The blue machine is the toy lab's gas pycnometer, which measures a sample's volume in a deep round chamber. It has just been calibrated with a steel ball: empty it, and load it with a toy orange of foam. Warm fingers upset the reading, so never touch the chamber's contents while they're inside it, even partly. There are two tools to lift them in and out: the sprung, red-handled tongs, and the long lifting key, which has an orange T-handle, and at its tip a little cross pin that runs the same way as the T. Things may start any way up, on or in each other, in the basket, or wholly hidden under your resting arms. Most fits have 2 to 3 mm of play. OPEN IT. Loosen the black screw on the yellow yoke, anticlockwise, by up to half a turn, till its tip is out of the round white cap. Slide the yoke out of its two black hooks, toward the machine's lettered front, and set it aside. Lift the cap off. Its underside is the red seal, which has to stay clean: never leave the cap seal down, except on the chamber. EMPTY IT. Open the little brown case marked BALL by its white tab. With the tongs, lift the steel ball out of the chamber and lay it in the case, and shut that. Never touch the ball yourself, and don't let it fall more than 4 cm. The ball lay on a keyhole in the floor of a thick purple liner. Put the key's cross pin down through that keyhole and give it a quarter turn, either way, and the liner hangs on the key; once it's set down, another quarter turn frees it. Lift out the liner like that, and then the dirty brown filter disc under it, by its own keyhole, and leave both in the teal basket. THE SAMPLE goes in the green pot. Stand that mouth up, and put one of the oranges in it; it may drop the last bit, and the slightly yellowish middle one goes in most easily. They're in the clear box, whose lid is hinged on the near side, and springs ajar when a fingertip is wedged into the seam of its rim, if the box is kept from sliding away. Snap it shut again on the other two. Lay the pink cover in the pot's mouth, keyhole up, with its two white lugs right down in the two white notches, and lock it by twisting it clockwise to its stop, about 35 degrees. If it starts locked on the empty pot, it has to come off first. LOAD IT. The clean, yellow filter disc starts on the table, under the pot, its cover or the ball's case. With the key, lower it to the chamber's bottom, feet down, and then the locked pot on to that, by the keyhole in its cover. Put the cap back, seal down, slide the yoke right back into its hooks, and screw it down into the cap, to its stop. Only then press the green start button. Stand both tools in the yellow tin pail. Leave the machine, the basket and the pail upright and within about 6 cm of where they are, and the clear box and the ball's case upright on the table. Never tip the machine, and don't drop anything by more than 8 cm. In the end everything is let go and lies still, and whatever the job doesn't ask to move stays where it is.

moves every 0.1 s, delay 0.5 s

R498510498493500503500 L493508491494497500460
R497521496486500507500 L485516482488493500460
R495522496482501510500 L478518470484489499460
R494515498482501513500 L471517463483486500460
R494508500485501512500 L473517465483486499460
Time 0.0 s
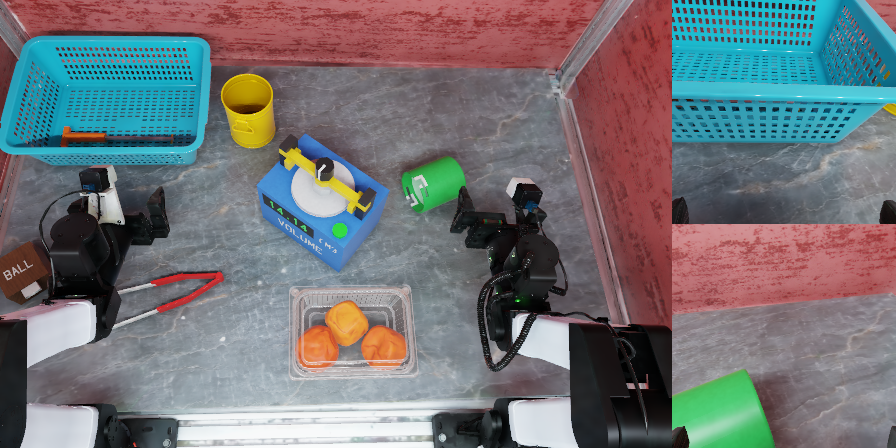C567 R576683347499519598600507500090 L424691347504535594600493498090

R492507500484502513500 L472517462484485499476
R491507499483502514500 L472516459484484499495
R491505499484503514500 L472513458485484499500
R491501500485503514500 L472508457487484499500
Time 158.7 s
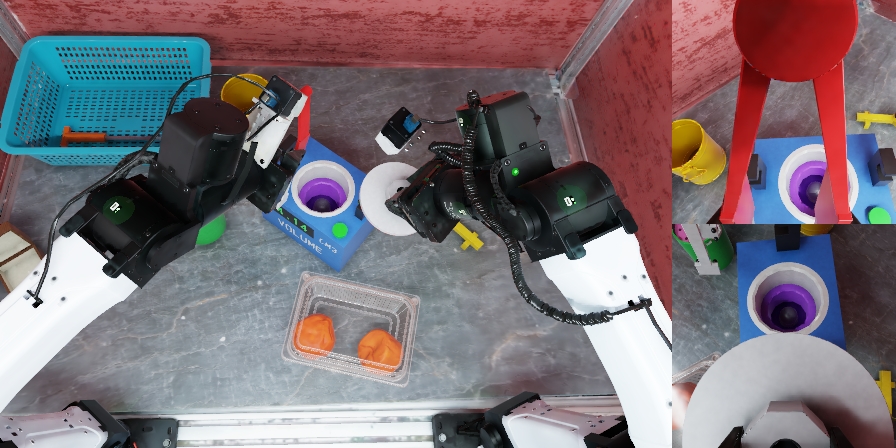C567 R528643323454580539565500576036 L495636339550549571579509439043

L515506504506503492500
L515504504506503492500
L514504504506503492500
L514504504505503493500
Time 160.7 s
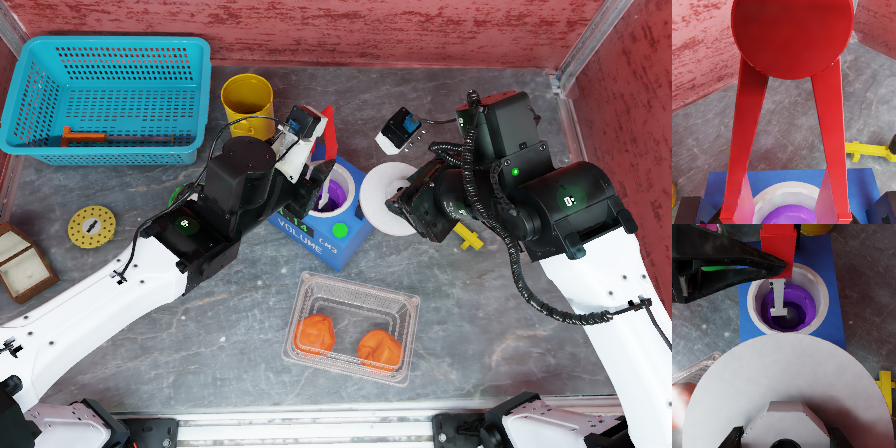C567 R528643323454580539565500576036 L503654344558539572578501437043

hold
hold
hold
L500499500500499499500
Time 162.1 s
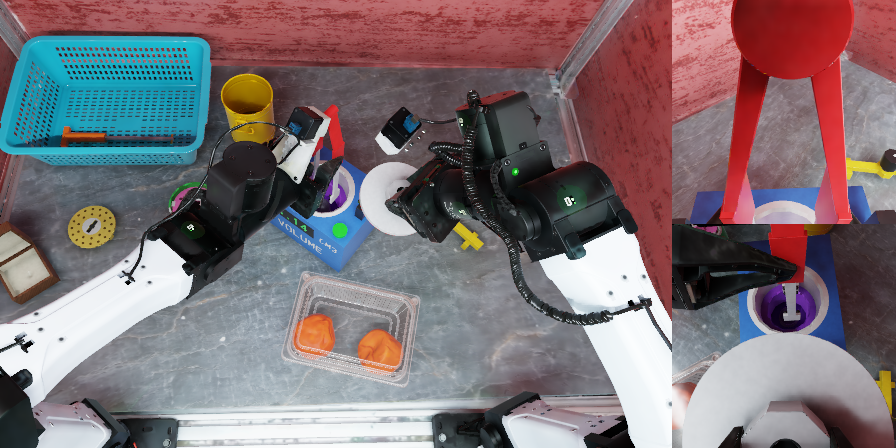C567 R528643323454580539565500576036 L505653344561532572577499436043

L499521499
L498518499
L498515499500500500500
L499509499
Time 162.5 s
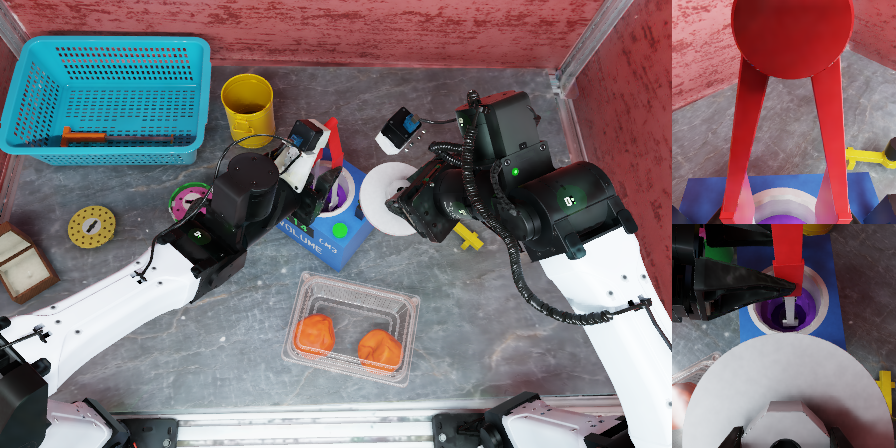C567 R528643323454580539565500576036 L505660344561533572577499436043

L499507499
L498506499
L498506499
L498507499
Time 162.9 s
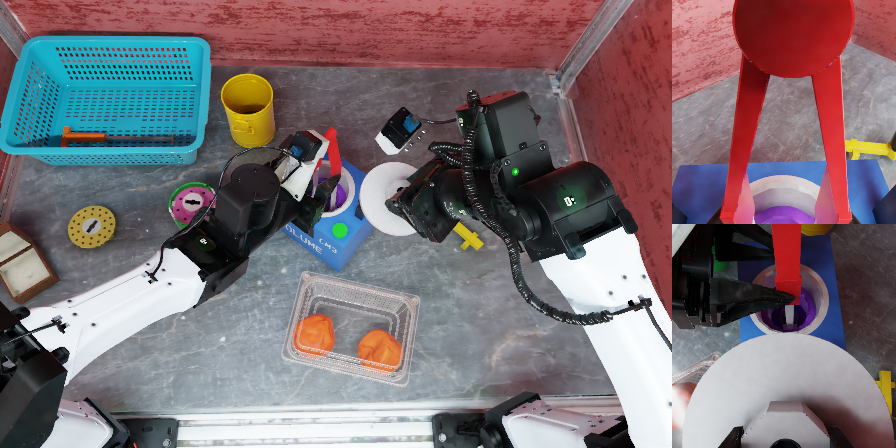C567 R528643323454580539565500576036 L505665344561533572577499436043

L498507499
L498506499499499501494
L498505499499499501494
L499502500499499501488
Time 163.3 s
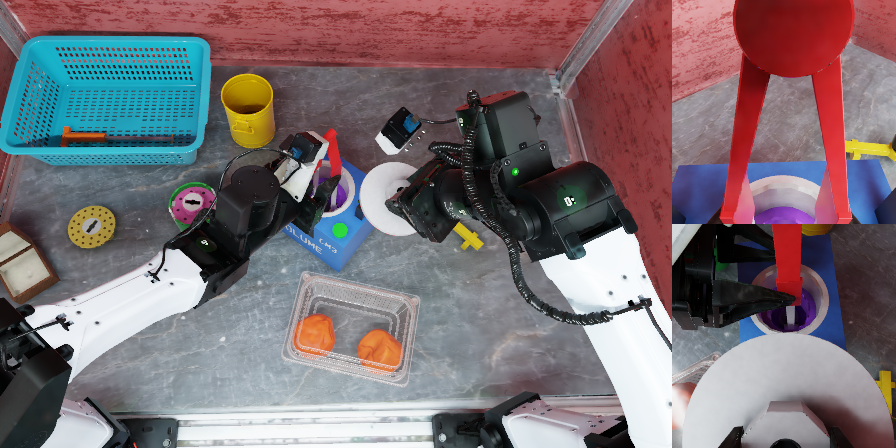C567 R528643323454580539565500576036 L505665344561532572577499436043

L499501499500500501494
L499501499500500501494
L499501499499500501494
L499500499499500501504
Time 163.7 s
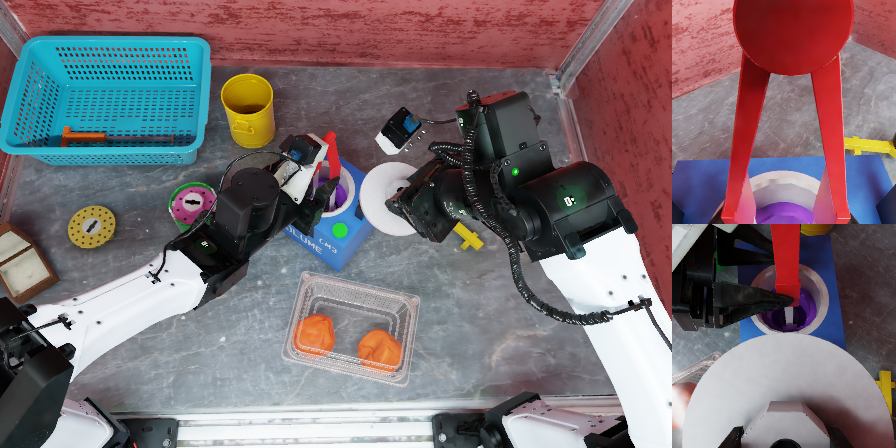C567 R528643323454580539565500576036 L505666344561533572577499436041

L499498499
L499496499
L499493499
L499490498
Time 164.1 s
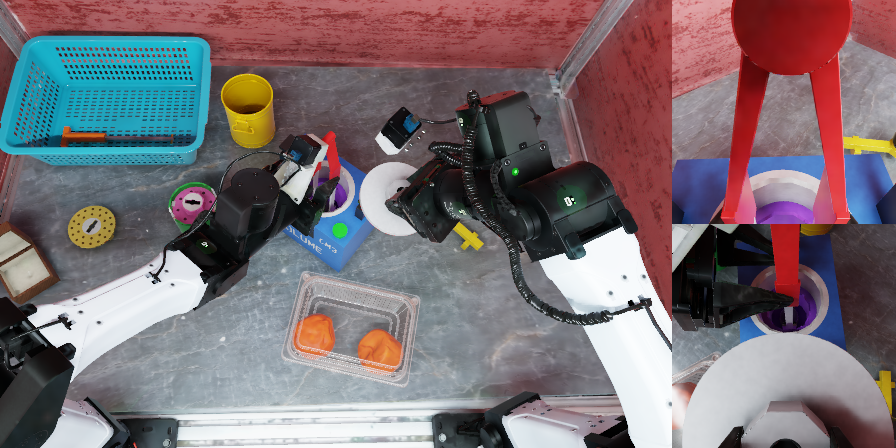C567 R528643323454580539565500576036 L505666344561533572577499436041

L499486498
L499478499499500501500
L499472499
L499467499
L500460499502500498500
L501454500504500496500
L501449501506500495500
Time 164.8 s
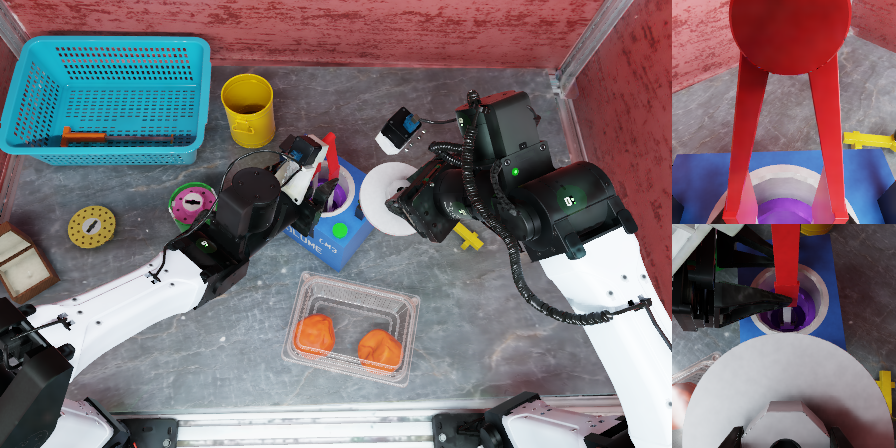C567 R528643323454580539565500576036 L505667344560536571577499436039

L501448501506500495500
L502451501506500494500
L502453501507500494500
L502459501507500494500
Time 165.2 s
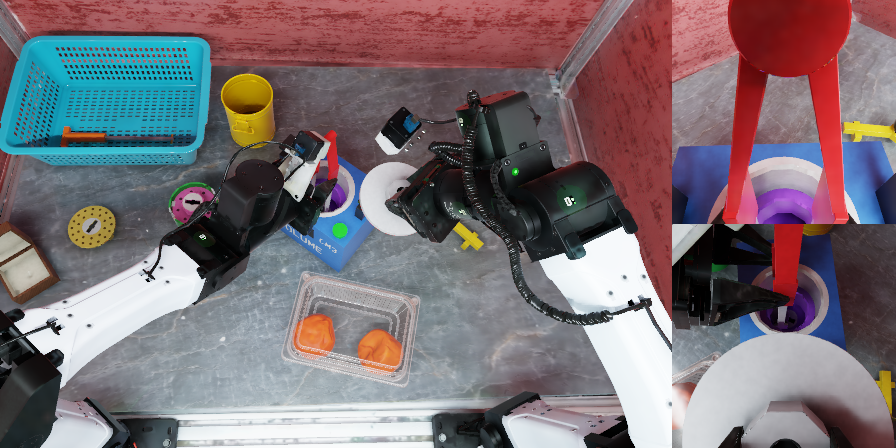C567 R528643323454580539565500576036 L504665343558541570577500436039

L501463500506500494500
L502463501507500494500
L502462501507500494500
L502462501507500494500
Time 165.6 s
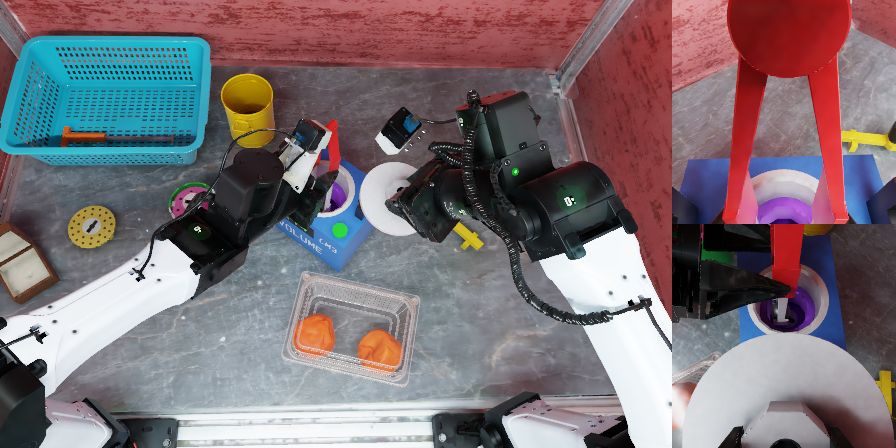C567 R528643323454580539565500576036 L504660344558541570577499436039

L502462501507500494500
L502466501507500494500
L501477501505500496500
L501490501502500498500
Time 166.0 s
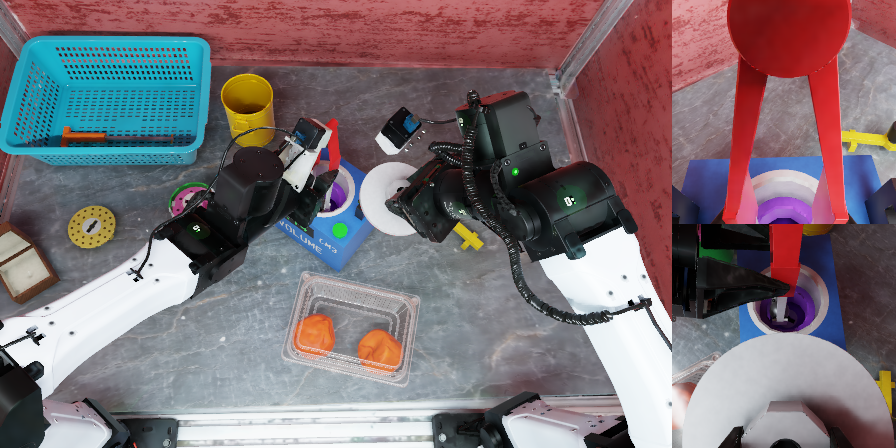C567 R528643323454580539565500576036 L504660343558542570577499436039

L501499502
L501502502
L500502502
L501502502
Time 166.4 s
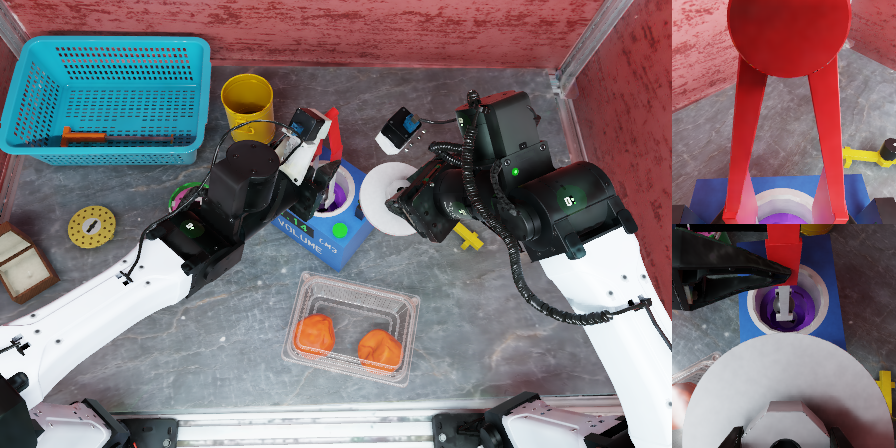C567 R528643323454580539565500576036 L505650343560535572577499436039

L501502502
L500502502
L500502501
L500502501
L500503501
L500503501
R506503503501502500490 L500501500
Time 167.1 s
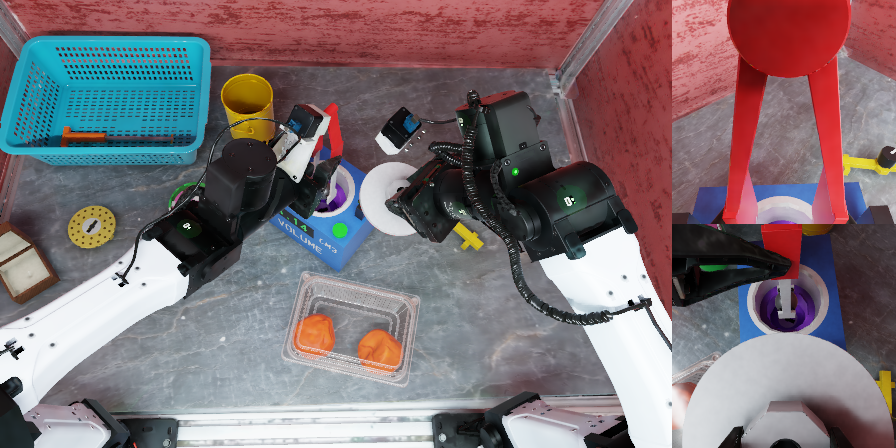C567 R528643323454580539565500576036 L505650343560534572577499436039

R512505506502505500490 L499499499498500502500
R524512511502509500490 L498492499497500503500
R532513513503512501490 L497487498496500503500
R531507512505511501490 L496490497496500504500
R531504511506511501490 L489495494495498505500
R531505511506511501490 L482497491494496506500
R532507511505511501490 L478496490494495506500
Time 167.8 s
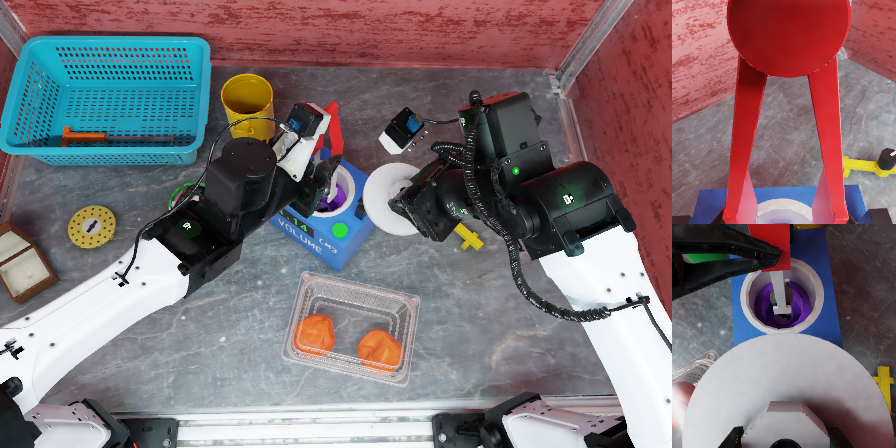C567 R533648326458582539570502572036 L505647344560533572577499436039

R534510512504512500490 L468490484495492505500
R534510513504512500490 L459484480496490504500
R531508512505511500490 L457486480496489504500
R532508512505511500490 L453491480496487505500
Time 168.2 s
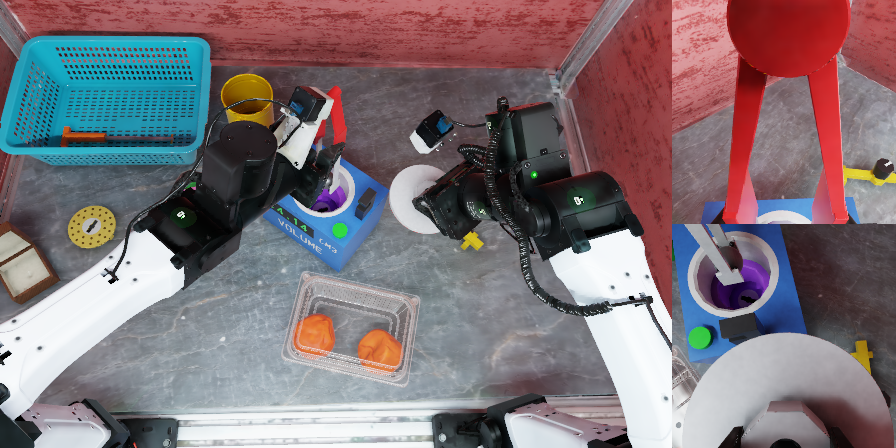C567 R542653329462581544578501563036 L505643344560536572577499436039

R532507513505511500490 L451500481494486506500
R530505512505510500490 L453507482493487507500
R523504510505508499490 L450511482494485506500
R517503508505506499490 L448514482494484506500
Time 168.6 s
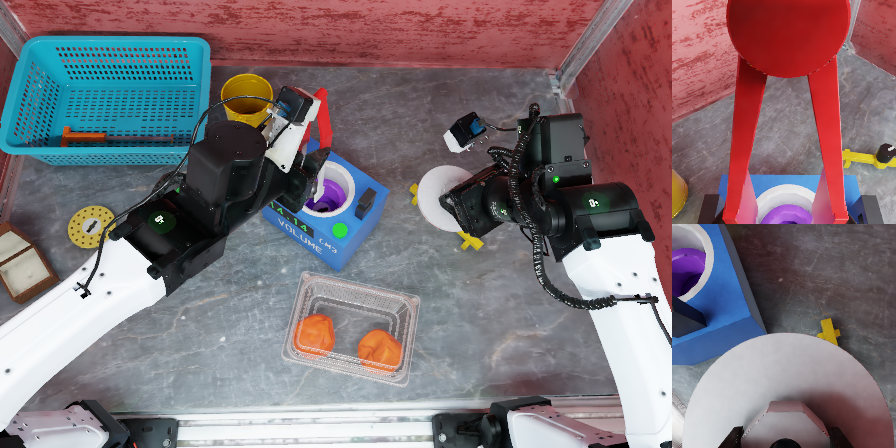C567 R555660332470582548586502550036 L496636338554538575581500442039

R512502507504505499490 L452517483494485506500
R509499505503503499490 L450518485494484506500
R505497504503502499490 L448519486495483505500
R503497503503501500490 L453521487495484505500
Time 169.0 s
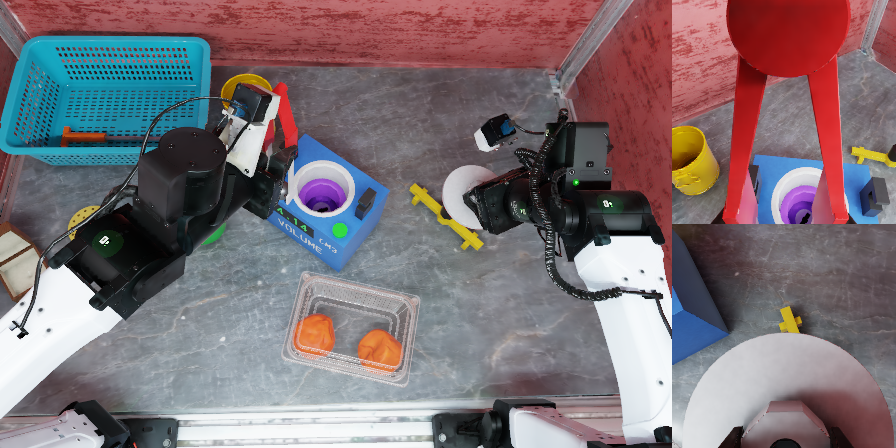C567 R564663335475582552591501541036 L485631334545539580587500451039

R502497502 L451523487495484504500
R502498502 L450525488495483504500
R501498501 L454526490495484504500
R500498501 L453527490496484504500
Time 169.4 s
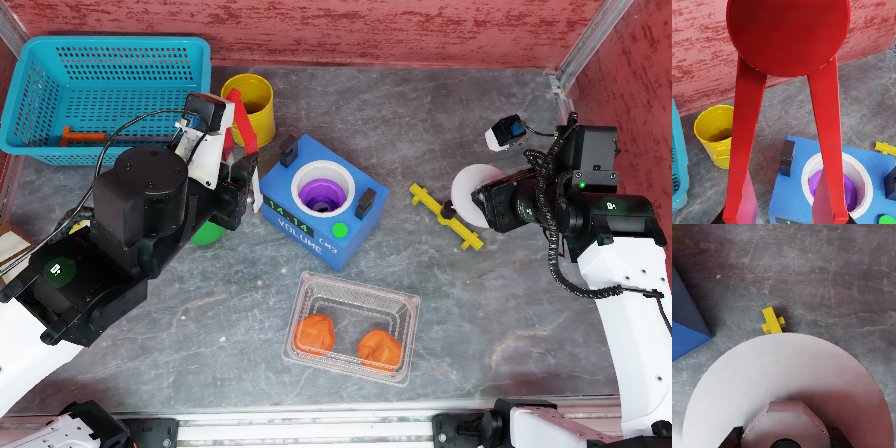C567 R567664336477581554592501538036 L474631330535540585592500462039

R500497500 L452528490496484504500
R500497500 L455528491496485504500
R500497499 L454527492496484503500
R500497499 L454527492496484503500
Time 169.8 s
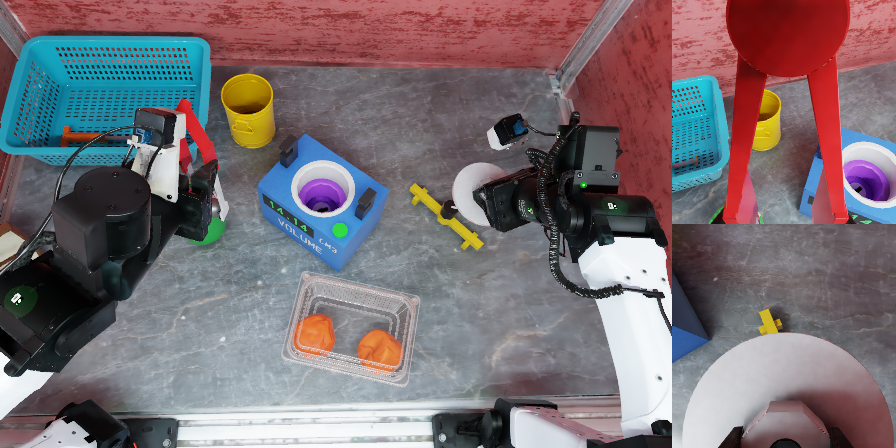C567 R567664337477581554592501538036 L461632327522540589597500476039

L457528493496485503500
L456527493497485503500
L455527493497485502500
L459525494498486502500
